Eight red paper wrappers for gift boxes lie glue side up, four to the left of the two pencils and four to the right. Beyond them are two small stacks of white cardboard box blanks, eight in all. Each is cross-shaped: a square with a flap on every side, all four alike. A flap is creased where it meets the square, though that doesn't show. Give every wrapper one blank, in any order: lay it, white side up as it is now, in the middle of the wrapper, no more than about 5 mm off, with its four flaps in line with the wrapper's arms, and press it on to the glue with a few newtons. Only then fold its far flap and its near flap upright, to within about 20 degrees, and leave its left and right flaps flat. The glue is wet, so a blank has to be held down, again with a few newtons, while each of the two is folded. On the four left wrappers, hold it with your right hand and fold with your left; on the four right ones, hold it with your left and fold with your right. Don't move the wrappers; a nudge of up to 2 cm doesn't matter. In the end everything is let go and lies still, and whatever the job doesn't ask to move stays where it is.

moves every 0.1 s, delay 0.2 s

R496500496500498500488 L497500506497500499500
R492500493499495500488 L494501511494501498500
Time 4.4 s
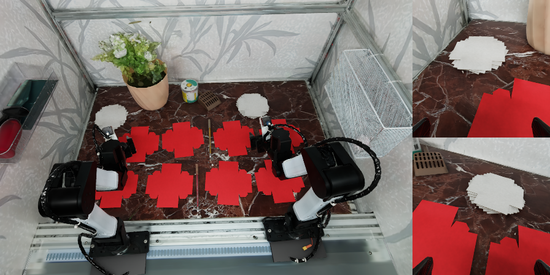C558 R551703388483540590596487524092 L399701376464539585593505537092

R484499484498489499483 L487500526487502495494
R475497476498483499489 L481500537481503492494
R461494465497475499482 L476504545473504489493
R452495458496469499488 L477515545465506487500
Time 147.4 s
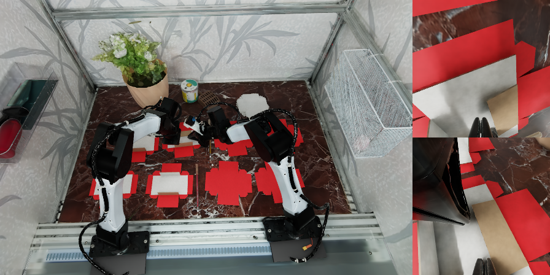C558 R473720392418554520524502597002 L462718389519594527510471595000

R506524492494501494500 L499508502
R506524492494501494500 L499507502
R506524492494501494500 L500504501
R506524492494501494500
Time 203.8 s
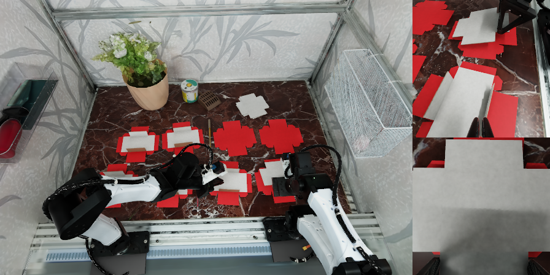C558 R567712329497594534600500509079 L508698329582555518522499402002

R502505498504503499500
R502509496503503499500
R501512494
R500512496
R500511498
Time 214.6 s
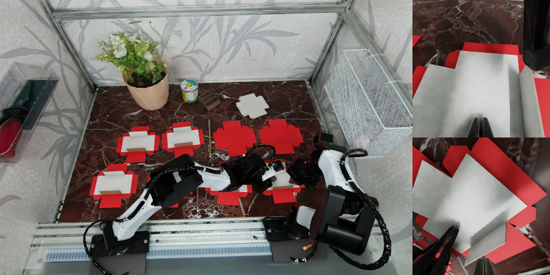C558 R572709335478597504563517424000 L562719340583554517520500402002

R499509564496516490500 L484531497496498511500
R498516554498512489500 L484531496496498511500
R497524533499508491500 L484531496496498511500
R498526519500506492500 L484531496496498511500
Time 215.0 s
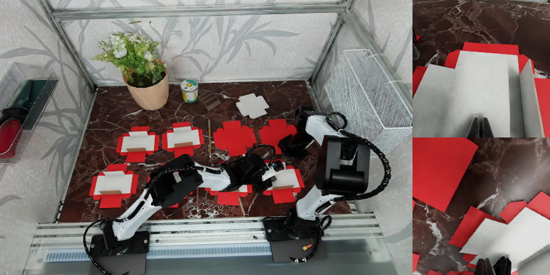C558 R570710358485599496553505415000 L562719340583554517520500402002

R500524507500505494500 L484531496496498511500
R501523500500504496500 L484531497496498511500
R502519493499503497500 L484531497496498511500
R503515489499502498500 L484531496496498511500
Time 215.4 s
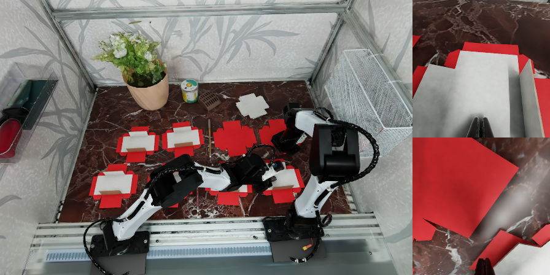C558 R568716365491600497550502413000 L562719340583554517520500402002

R503509492 L484531496496498511500
R503506495 L484531496496498511500
R503503498 L484531496496498511500
R503503498 L484531496496498511500
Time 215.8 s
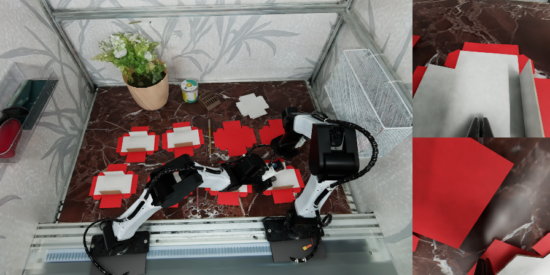C558 R568720363492600497549501413000 L562719340583554517520500402002

R503502497 L484531497496498511500
R503502496 L484531497496498511500
R502502496 L484531496496498511500
R502501497 L484531496496498511500
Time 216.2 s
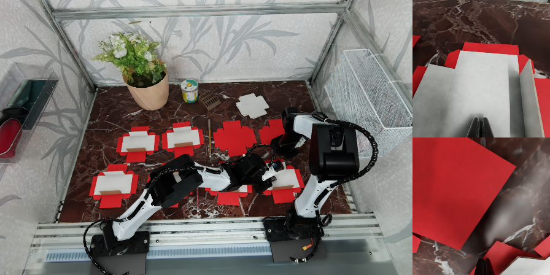C558 R568720363492600497549501413000 L562719340583554517520500402002

L484531496496498511500
L484531497496498511500
L484531496496498511500
L484531496496498511500
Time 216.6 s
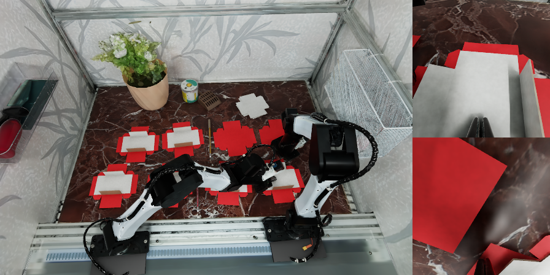C558 R569721362493600496548500412000 L562719340583554517520500402002

L484531496496498511500
L484531497496498511500
L484531497496498511500
R500500493496500499500 L484531496496498511500
R500500486493501499500 L484531496496498511500
R501500484492501499500 L484531496496498511500
R501499485493500499500 L484531497496498511500
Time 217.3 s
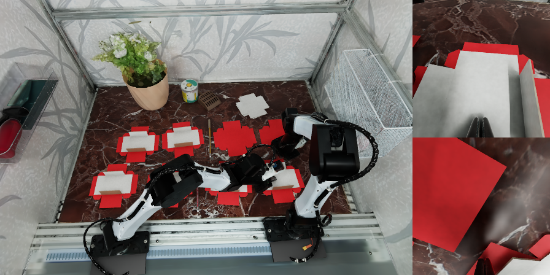C558 R569720362494600496548500412000 L562719340583554517520500402002

R500496487495500499500 L484531496496498511500
R501492486495500499500 L484531496496498511500
R501489484495500499500 L484531496496498511500
R501488482494500499500 L484531497496498511500
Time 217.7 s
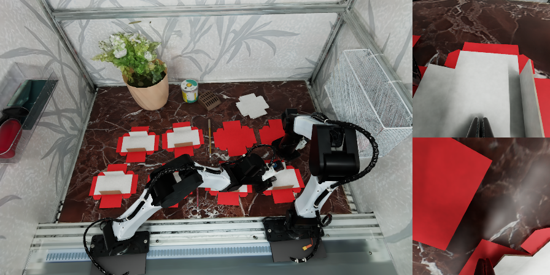C558 R569720360494600494547498412000 L562719340583554517520500402002

R501490480493500499500 L484531496496498511500
R501492479492500499500 L484531496496498511500
R501494480492500499500 L484531496496498511500
R501495481492500499500 L484531497496498511500
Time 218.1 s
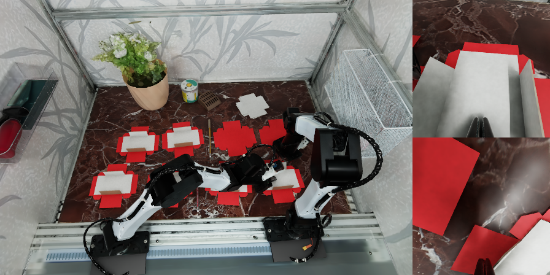C558 R569716358495600494547497412000 L562719340583554517520500402002

R501496483493500499500 L484531497496498511500
R501497485493500499500 L484531496496498511500
R500499488495500500500 L484531496496498511500
R500500492496500500500 L484531496496498511500
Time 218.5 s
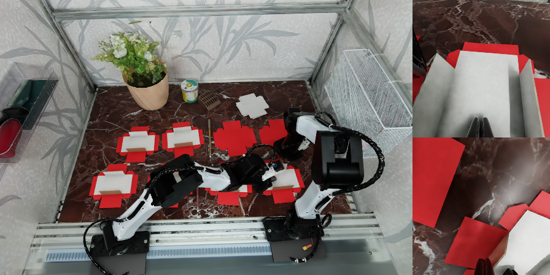C558 R570714356495600491547495412000 L562719340583554517520500402002

R500500493497499500500 L484531496496498511500
R500500494497499500500 L484531496496498511500
R500500494497499500500 L484531497496498511500
R500500494497500500500 L484531496496498511500
R500500494497500500500 L484531496496498511500
R500500494497499500500 L484531496496498511500
R500500494497499500500 L484531497496498511500
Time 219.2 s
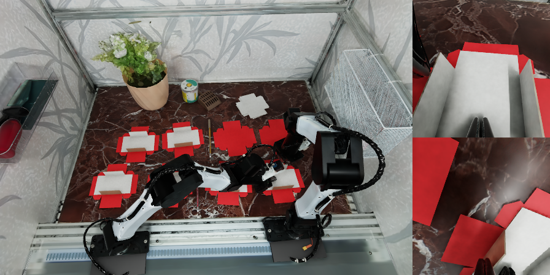C558 R570714355495599490547494412000 L562719340583554517520500402002

R500500496 L484531496496498511500
R500501498 L484531497496498511500
L484531496496498511500
L484531496496498511500
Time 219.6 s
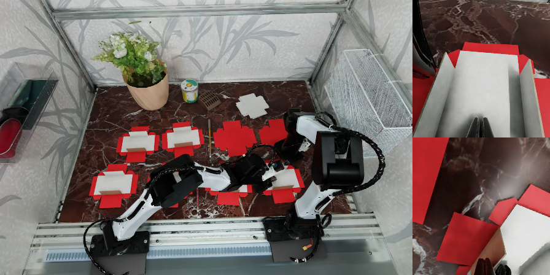C558 R570714353495599488547492412000 L562719340583554517520500402002

L484531496496498511500
R500497503502500500500 L493508499499499504500
R499493506503500500500 L502486502502500497500
R498486514507498500500 L506460504504500491500
R498479522511497500500 L509437505506501485500
R495476535515491500500 L504422503506501484500
